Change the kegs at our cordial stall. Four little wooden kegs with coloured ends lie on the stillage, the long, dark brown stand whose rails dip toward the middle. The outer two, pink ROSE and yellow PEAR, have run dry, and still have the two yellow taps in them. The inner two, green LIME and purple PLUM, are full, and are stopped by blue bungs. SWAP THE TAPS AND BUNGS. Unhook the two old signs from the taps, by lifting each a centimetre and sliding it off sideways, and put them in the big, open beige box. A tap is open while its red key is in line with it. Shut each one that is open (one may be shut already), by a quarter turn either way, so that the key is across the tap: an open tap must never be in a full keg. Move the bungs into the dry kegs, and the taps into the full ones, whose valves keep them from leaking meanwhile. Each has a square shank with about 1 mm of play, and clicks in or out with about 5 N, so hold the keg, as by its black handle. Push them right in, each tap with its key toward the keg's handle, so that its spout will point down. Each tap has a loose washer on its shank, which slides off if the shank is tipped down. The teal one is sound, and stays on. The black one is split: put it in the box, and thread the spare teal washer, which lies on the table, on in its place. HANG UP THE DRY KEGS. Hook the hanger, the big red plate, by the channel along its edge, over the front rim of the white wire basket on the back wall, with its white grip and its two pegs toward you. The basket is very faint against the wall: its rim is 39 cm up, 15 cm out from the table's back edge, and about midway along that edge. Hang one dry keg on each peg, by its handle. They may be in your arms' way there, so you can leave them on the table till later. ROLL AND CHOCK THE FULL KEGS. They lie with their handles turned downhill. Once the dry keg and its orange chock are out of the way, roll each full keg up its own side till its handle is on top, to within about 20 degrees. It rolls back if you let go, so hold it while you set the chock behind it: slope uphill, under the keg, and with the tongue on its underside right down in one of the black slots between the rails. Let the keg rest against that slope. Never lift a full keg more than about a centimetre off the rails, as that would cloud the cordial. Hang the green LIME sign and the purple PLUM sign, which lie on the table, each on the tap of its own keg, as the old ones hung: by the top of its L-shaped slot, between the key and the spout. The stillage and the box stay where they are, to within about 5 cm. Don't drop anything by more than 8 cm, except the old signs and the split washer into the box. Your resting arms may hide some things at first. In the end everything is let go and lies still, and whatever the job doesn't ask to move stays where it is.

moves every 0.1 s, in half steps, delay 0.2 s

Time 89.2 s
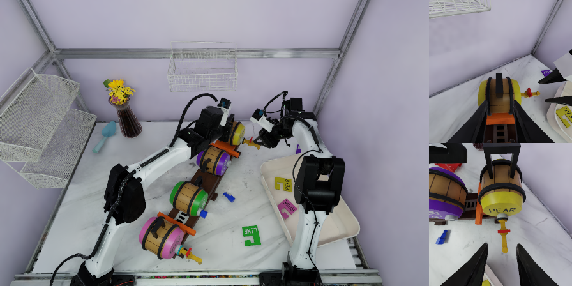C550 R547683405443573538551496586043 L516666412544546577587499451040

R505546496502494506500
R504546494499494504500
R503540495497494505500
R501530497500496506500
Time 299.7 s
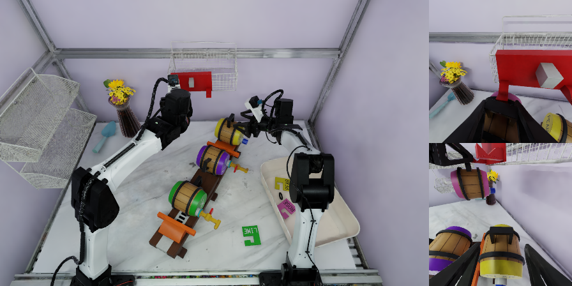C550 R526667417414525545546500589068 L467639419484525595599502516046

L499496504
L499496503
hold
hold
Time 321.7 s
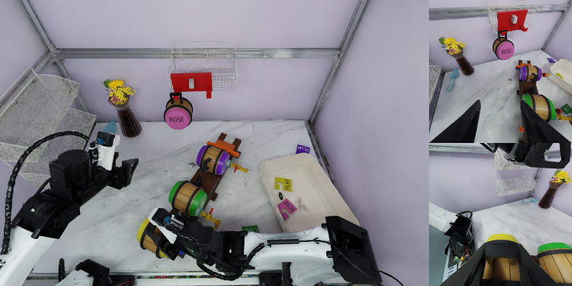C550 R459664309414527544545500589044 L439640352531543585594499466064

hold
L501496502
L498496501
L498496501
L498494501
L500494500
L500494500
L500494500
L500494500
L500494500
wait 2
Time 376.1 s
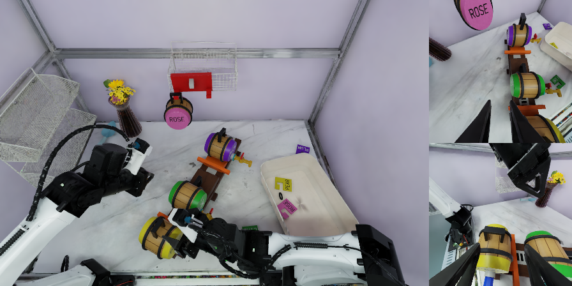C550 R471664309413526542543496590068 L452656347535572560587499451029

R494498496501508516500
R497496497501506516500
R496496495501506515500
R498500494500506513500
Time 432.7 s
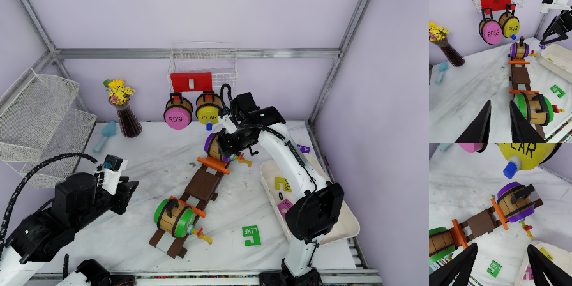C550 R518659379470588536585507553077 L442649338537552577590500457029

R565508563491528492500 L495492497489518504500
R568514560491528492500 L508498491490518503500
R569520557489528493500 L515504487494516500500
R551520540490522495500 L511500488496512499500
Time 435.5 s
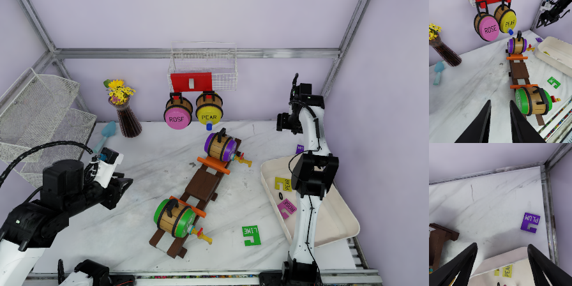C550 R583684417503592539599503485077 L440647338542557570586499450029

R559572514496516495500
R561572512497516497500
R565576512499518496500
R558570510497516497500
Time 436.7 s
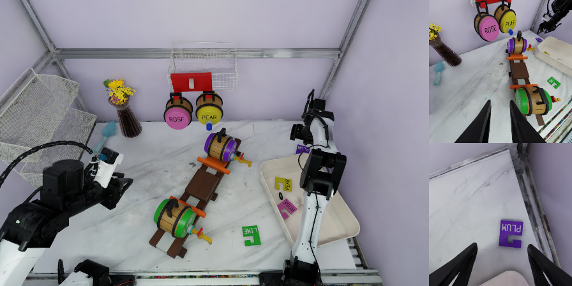C550 R603704419511592537595502468077 L440647338542557570586499450029

R521542499495508497500
R521544499495508497500
R519542500495506497500
R516538497495506497500
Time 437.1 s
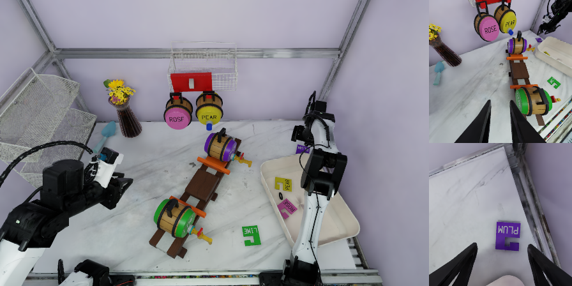C550 R606706420512592537594502466077 L440647338542557570586499450029

R512536498493504498500
R510534497493504498500
R510530497493504498500
R510526497495504497500
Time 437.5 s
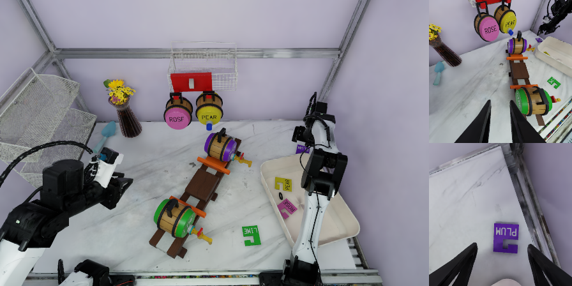C550 R607707420512592537594501465077 L440647338542557570586499450029

R508520499
R506510500
R505502503
R503498503
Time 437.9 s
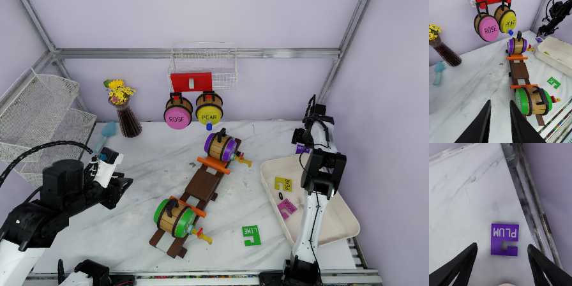C550 R607711419513593534593500464077 L440647338542557570586499450029

R501496504
R499498503
hold
hold
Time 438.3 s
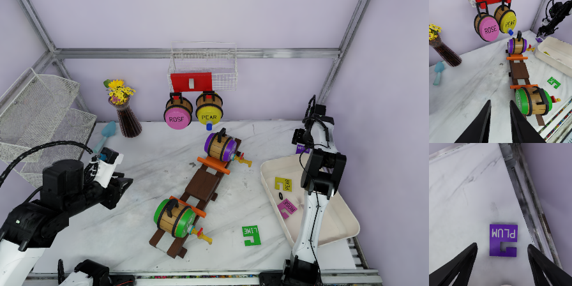C550 R608711419514593534593499463077 L440647338542557570586499450029

hold
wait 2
R501514504502500499500
R507524508504500499500
R506528506
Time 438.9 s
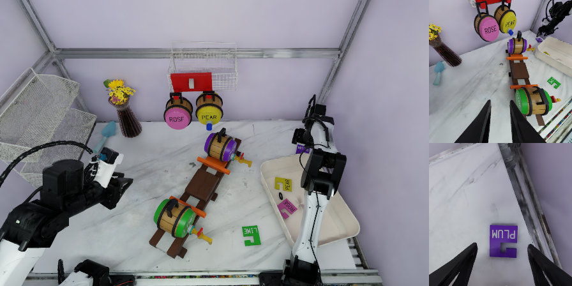C550 R608711420514593535593499463077 L440647338542557570586499450029

R507530508504500499500
R507530508
R508534506
R505530503
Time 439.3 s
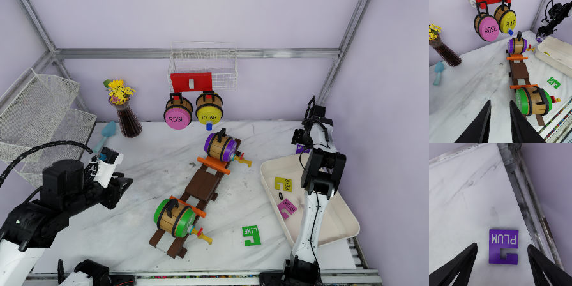C550 R609713421515592537593500463077 L440647338542557570586499450029

R505528503
R505526503
R505528503
R506524504
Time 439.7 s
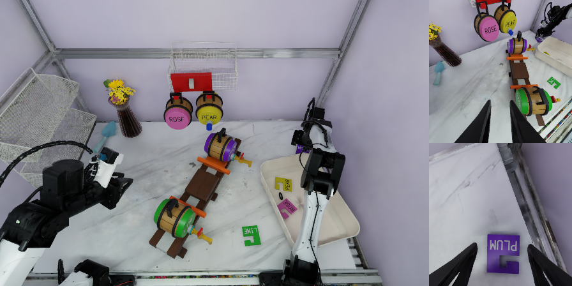C550 R609716422515591538593500463077 L440647338542557570586499450029

R506512504
R504504505
R504500505
R503502503
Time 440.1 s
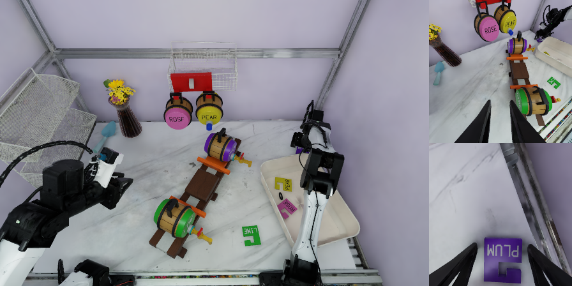C550 R609719422515592536593500463077 L440647338542557570586499450029

R503502503
R503502503
hold
hold
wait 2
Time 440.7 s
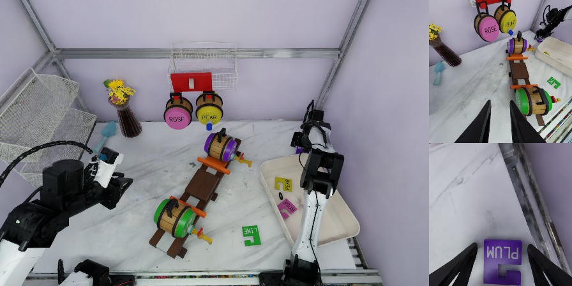C550 R610719423515592537593500463077 L440647338542557570586499450029

R500500500500500500460
R500500500500500500460
R499502498500500500460
R499502498500500500460
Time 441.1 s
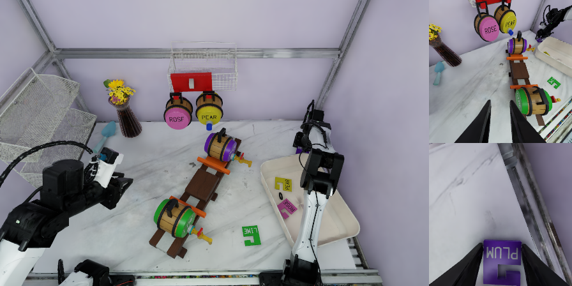C550 R610719423515592537593500463058 L440647338542557570586499450029

R499500498500500500460
R499502498500500500460
hold
hold
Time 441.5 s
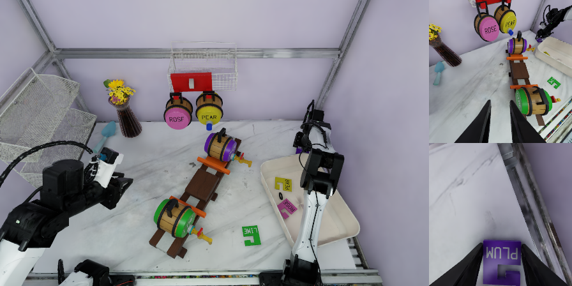C550 R610719423515591538593500463057 L440647338542557570586499450029

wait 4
R499502496
hold
R499476496 L522506503508504510500
R499452498 L544512507516508518500
R491436505498496501490 L567518512525512525500
R485422518501492502490 L568528522529508531500
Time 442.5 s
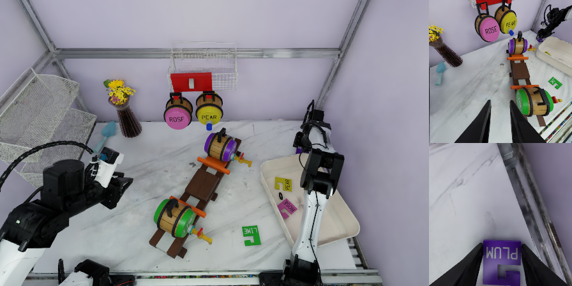C550 R610719423515592537593500463057 L442647338542556571585502448029

R455438517499482503490 L558524529529502531500
R423466504494472506490 L553518533531500530500
R413490491488470508490 L542512531530500526500
R397478494490466509490 L542510524529502524500
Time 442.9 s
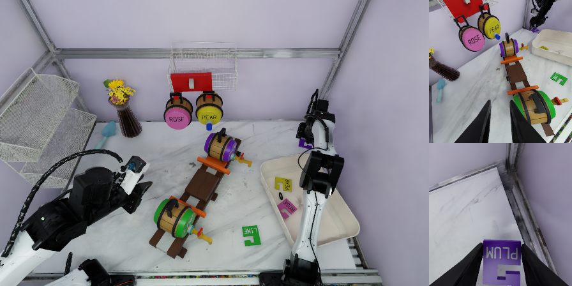C550 R610707427515590541594500466057 L456650339542553574577522440029

R398458496496466508490 L543510522527504525500
R399438495500466506490 L549512520528506527500
R427434496504474505490 L532510515521502520500
R428414492506476504490 L532512515519502521500
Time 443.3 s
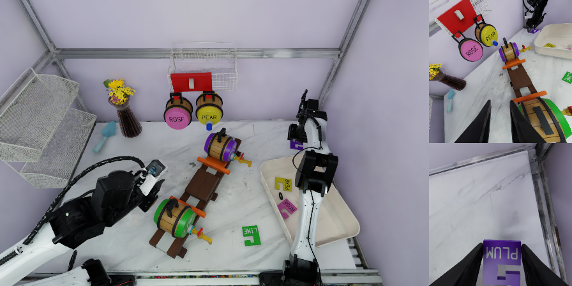C550 R598708426507593537598501479057 L463650342540548578572536441029

R427398490509476503490 L536514513522504522500
R416386488509474503490 L548512512525508524500
R428398492511478503490 L535516510517506520500
R424402487510478505490 L535516510519506521500
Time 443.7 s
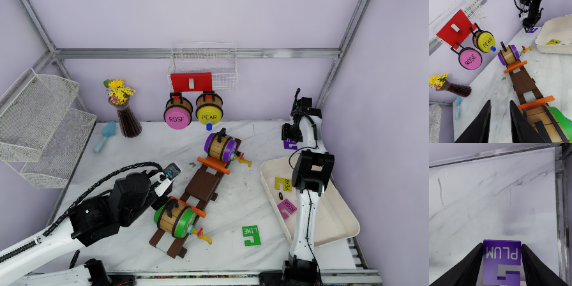C550 R589705424501593536599503489057 L470652344538544581566548443029

R425408478508478506490 L539514508522506522500
R419406470506476506490 L553518508523510526500
R432418474504480505490 L538518507518506522500
R426418472504480505490 L536516507518506522500
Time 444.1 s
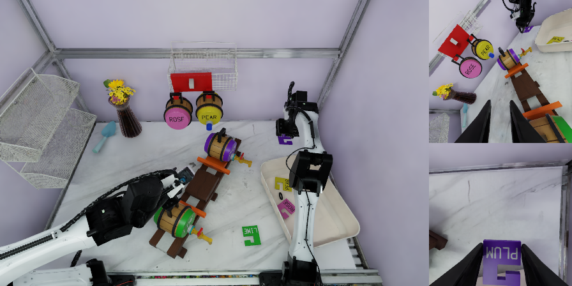C550 R580696423497592538600504499057 L477652346538539583559559445029

R424418468504480505490 L540512506521508520500
R417410460504478505490 L551518507523510524500
R432414467506482504490 L539518504517508520500
R434416459508484506490 L549520507523510524500
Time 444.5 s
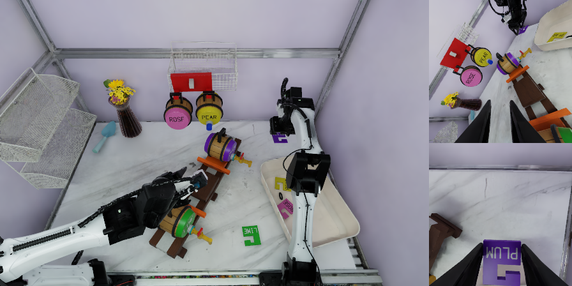C550 R571690420492593537600505507057 L484654347539535585550569448029

R438422451508484506490 L562518509528512529500
R435430437508484506490 L581526509533514536500
R431430443512482504490 L588528511535516537500
R426436440513480506490 L582516511537516534500
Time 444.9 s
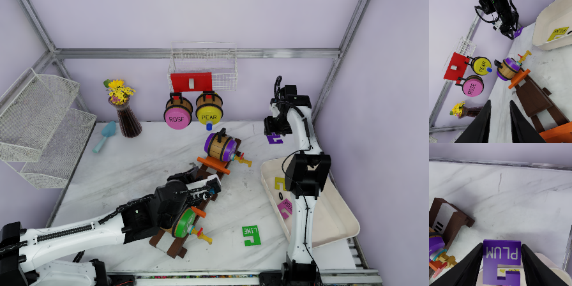C550 R564684414489593535599507513057 L493656349540531586538580454029

R428440440513480506490 L578500512538516527500
R437448449513482506490 L564488509533514519500
R438450447513482506490 L561488505531512517500
R437450443513480506490 L560494503529512518500
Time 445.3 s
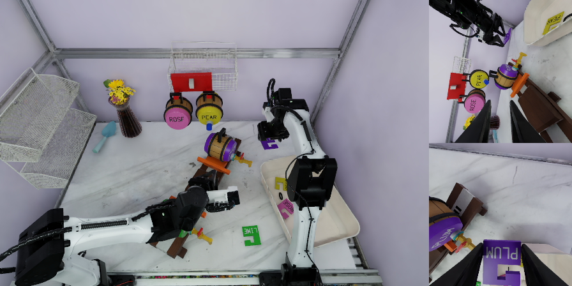C550 R555680403485593534597508521057 L505663351542526587518592464029

R433452431511478507490 L566502504528512520500
R446452452513484506490 L547504502520510515500
R446454450513482506490 L547510502520510517500
R446460444511478507490 L551510500522512516500
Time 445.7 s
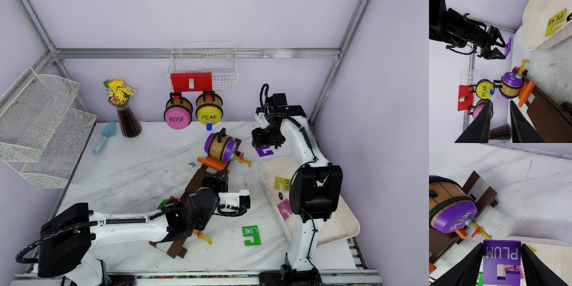C550 R547677393482592534595509528057 L514664353545519587507597475029

R438466428509474508490 L566518502523514520500
R448462445509478508490 L551518496518512515500
R460466462509474510490 L553518495518514517500
R472472478510472511490 L554516497520514515500
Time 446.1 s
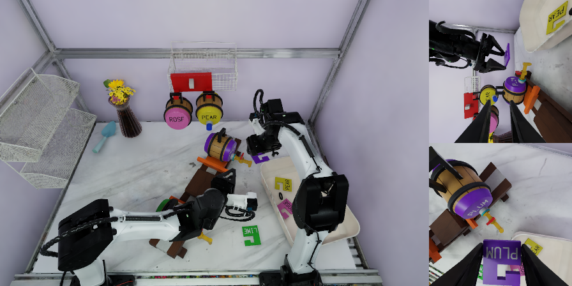C550 R540675383477592533592510538057 L521668355547515587495599486029

R477484476508470510490 L559520500520514515500
R477482476508470510490 L554526499516514516500
R482472485509478508490 L538518494512512511500
R486468490509486508490 L531506498508508506500
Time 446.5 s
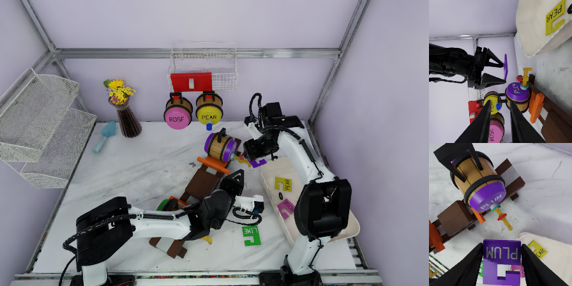C550 R538676380471591531587511547057 L527670356549511586489599493029

R487468492508490506490 L528502501505506503500
R489468493506494506490 L527506506503506503500
R491468492506496506490 L523514507501506504500
R491468492506496506490 L521520508502506506500
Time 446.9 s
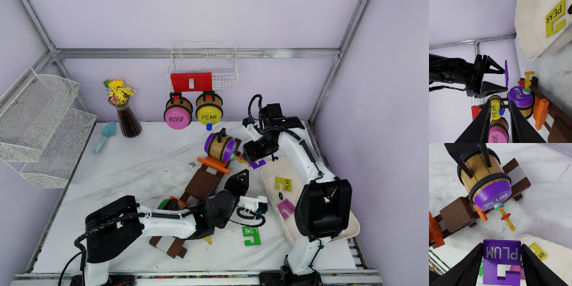C550 R537676380469590530584512552057 L531670357551509586486599498029

R492472494506496506490 L522522510501506504500
R494478496503498503490 L521520512501504504500
R497490497 L516518510
L511514503
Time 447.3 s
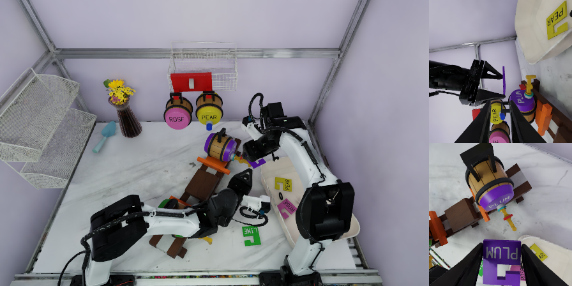C550 R536673379466589532583512554057 L534671358552509585485599499029

L508514499
L508514498
L508514499
L508514498
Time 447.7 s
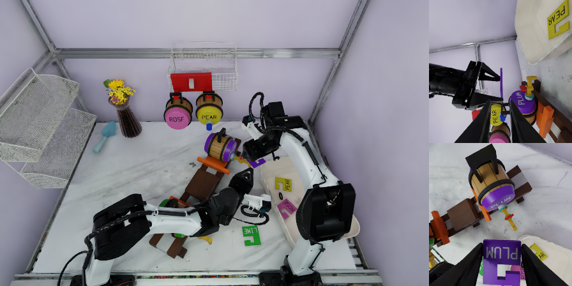C550 R536672379466588532583513554057 L534671359552508585484599500030

L506512498
L504508499
L504504499
hold
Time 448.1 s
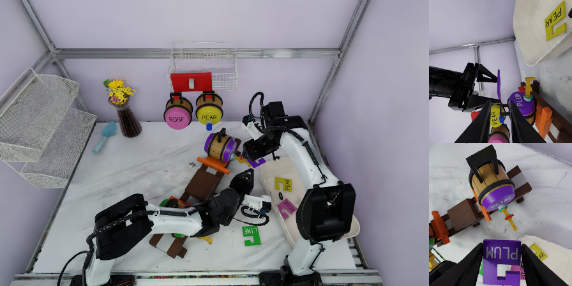C550 R536672379466588532583513554057 L535673359553509584484599500030

hold
hold
hold
hold
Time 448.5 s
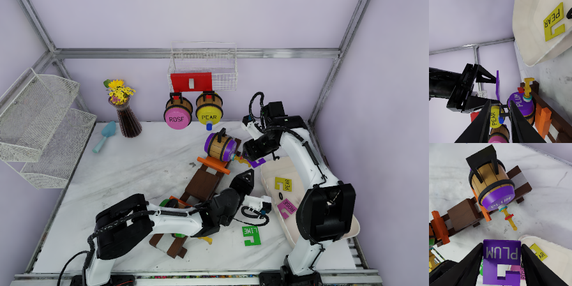C550 R536672379466588532583513554057 L535673359553509584484599500030

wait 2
L508498510
L513498519497502499500
L514498523
L506506519
L505514515
L508518512495504504500
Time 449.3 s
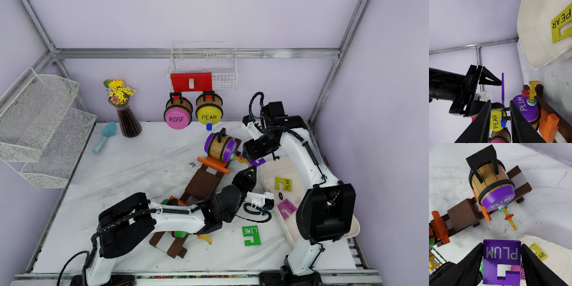C550 R536672379466588532583513554057 L537671361554507584486599501030

L511518513495504504500
L508516516495502504500
L508514518495502504500
L506514513495502504500
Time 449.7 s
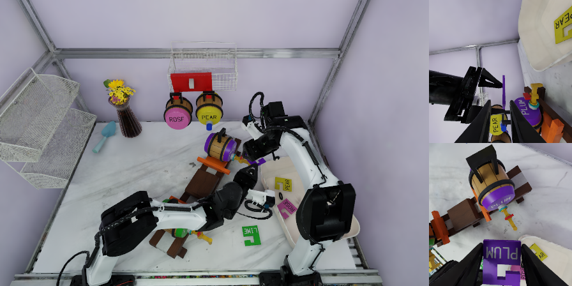C550 R536672379466588532583513554057 L539671363555507583487599501030

L502516508495502504500
L499518503495500504500
L499516503495500504500
L499516503495500504500
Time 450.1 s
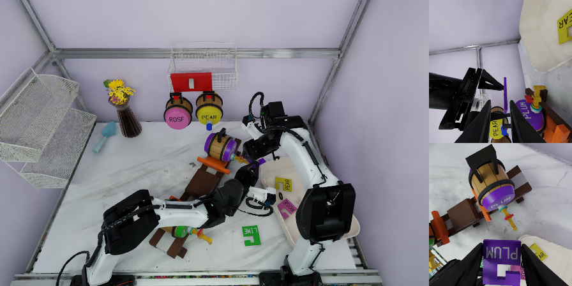C550 R536672379466588532583513554057 L540670365556506583487599501030

L499516503495500504500
L499514503
L499510503
L498504501
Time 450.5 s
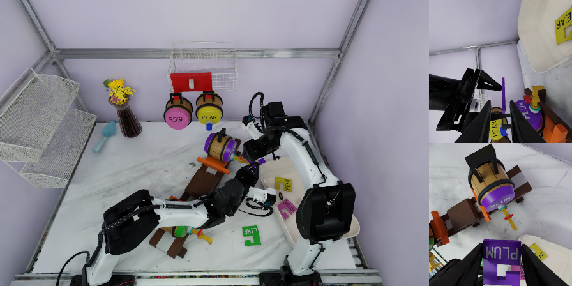C550 R536672379466589532583513554057 L540672365556508583486599500030

hold
hold
hold
L500498500500500500470
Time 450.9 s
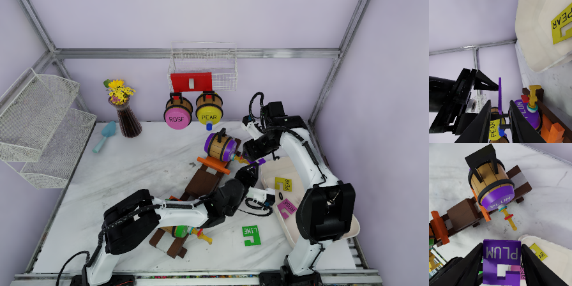C550 R536672379466589532583513554057 L540673365555510583485599499030

L500498500500500500470
L500498500500500500489
hold
hold
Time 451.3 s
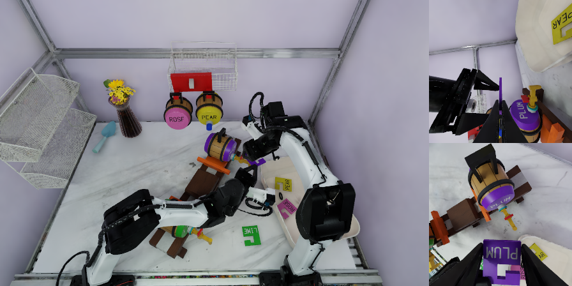C550 R536672379466589532583513554057 L540673365555510583485599498004

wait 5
R500500500501500502518
R500500500501500502518
R498500501500500500516
L500494500
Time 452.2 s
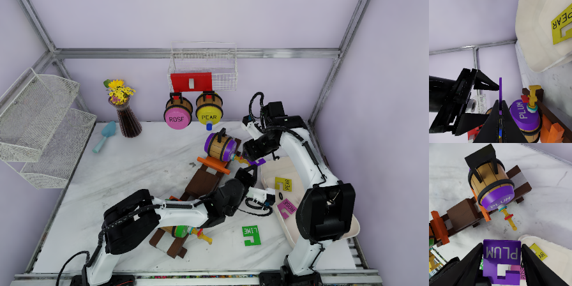C550 R536672379466589532583513554066 L540673365555510583485599498004

L500492500
L500492500
R511474490 L500492500
R520450479 L500492500
R538436469510494505500 L500494500
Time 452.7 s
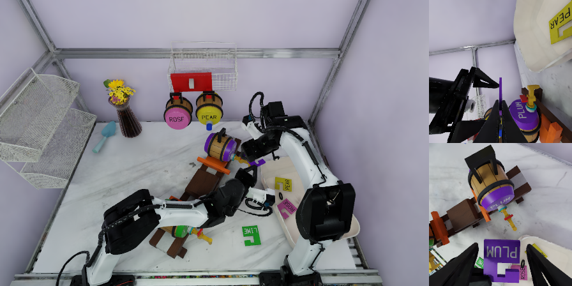C550 R536672379466588532583513554074 L540674365555511583484599498004

R553438457516490511500 L500492500
R561460448525482519500 L500494500
R557480448533476525500 L500494500
R548508455540470527500 L500494500
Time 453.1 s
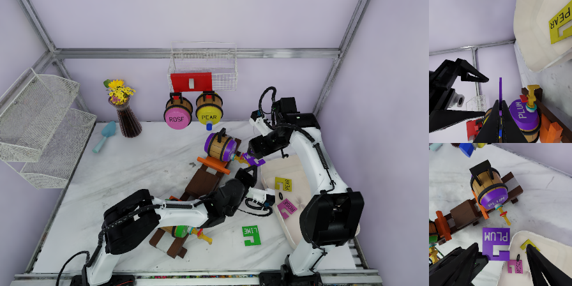C550 R545663376463585538583512554074 L540674365555511583484599498004

R543518469547466529500 L500494500
R537524477552466529500 L500496500
R534526482556464528500 L500496500
R517512488549468522500
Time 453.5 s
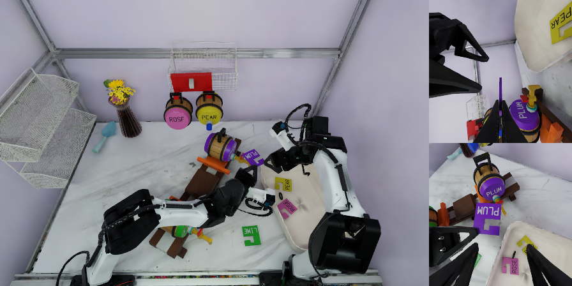C550 R557670368449573546578515561074 L540673365555510583484599498004

R515516489549470520500
R515522487548472518500
R518538479542474520500
R510526486530480515500
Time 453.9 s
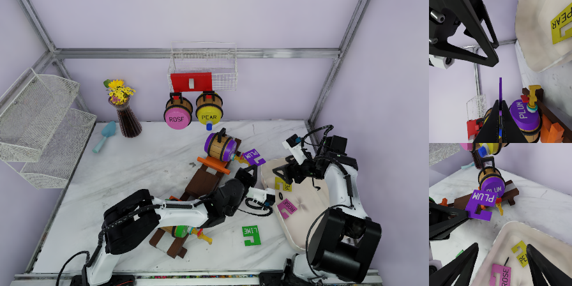C550 R562675367439559553571512569074 L540673365555510583485599498004

R503520491527482512500
R501516489527482510500
R503524484523486513500
R505528484517488513500
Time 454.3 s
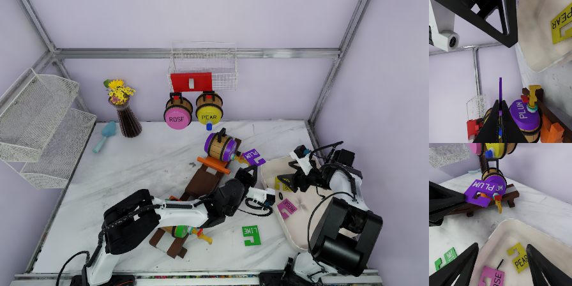C550 R566681365432549555566506575074 L540673365555510583485599498004

R499520484514490512500
R496512487514490510500
R495510485512492511500
R497512484510492511500
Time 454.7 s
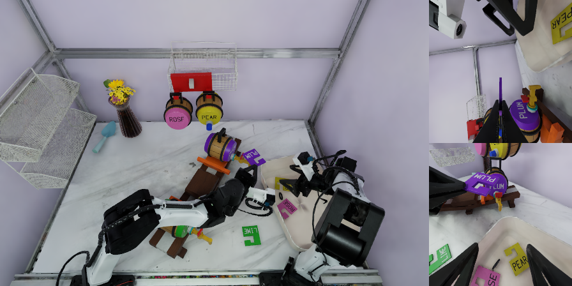C550 R569686365429542556562502578074 L540673365555510583485599498004

R497514484508494512500
R494514483506494513500
R490508482504496511500
R488502483502496512500
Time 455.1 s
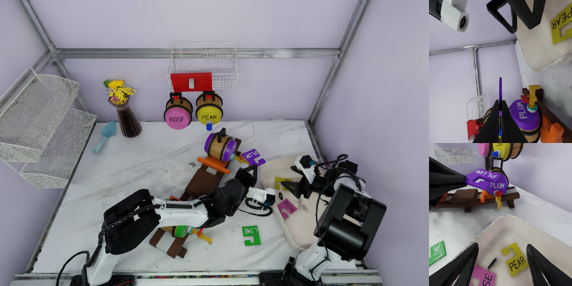C550 R571688365427539557561498579074 L540673365555510583485599498004

R488500483499498511500
R489498485499498511500
R489498485497498511500
R489498485497498511500
